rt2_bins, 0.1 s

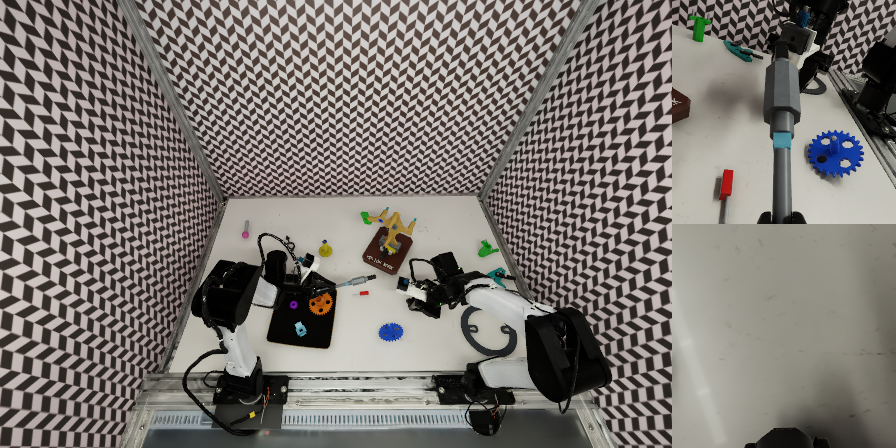R 228 -176 36, 13 44 -89, 95 -31 -1, 22. L 260 84 103, -7 -100 -6, -95 5 32, 9. Camera -120 56 881, 63 1 -78, 0 -100 -2

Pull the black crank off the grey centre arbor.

0 128 128 128 128 128 128 255 128 128 128 128 128 128 255
